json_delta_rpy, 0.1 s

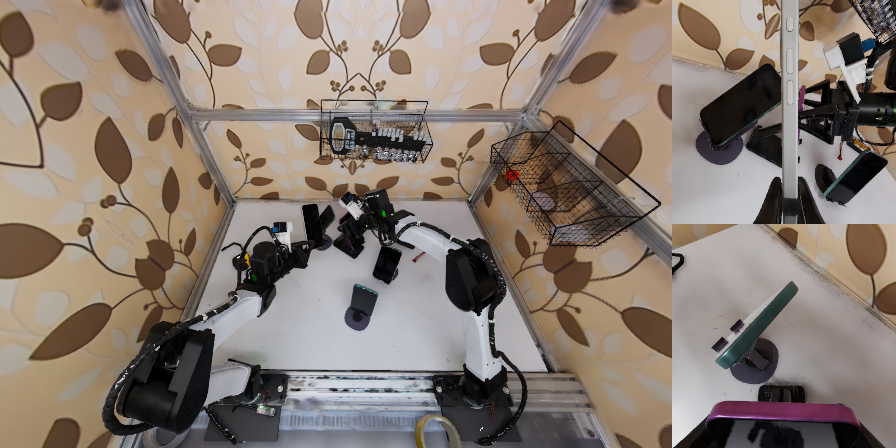R 497 31 134, 47 64 -61, 79 -61 -1, 70. L 368 153 181, 78 -58 -25, -37 -74 56, 8. Camera -58 64 798, 64 1 -77, 1 -100 0

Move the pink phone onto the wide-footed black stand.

{"right": {"grip": 0.60}, "left": {"grip": 0.00}}
